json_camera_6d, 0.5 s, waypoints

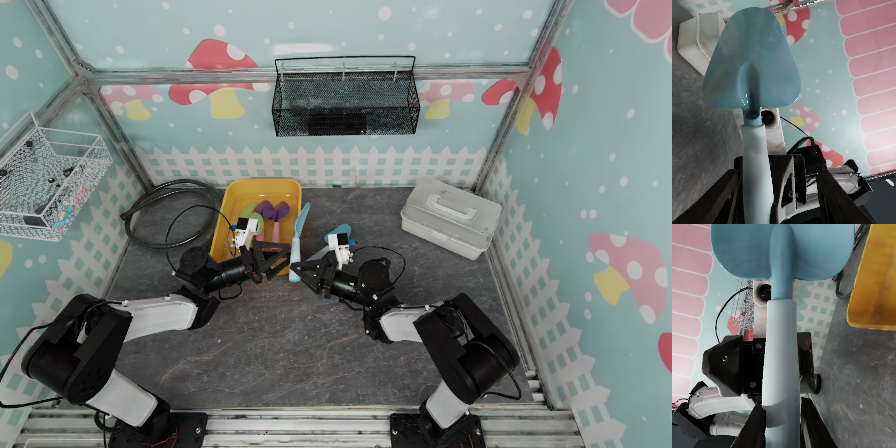R -86 101 784, -94 -31 15, 1 42 91, 24. L -112 67 781, 94 -31 11, -1 -38 -92, 57. Camera 887, 0 -62 -78
{"right": {"position": [-0.086, 0.101, 0.784], "rotation": [0.339, -0.856, 0.391, 0.005, 0.417, 0.909], "gripper": 0.024}, "left": {"position": [-0.112, 0.067, 0.781], "rotation": [-0.328, -0.871, 0.366, -0.015, -0.382, -0.924], "gripper": 0.057}}

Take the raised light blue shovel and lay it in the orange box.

{"right": {"position": [-0.086, 0.101, 0.784], "rotation": [0.337, -0.854, 0.397, 0.007, 0.424, 0.906], "gripper": 0.000}, "left": {"position": [-0.088, 0.061, 0.799], "rotation": [-0.337, -0.860, 0.384, 0.015, -0.412, -0.911], "gripper": 0.044}}
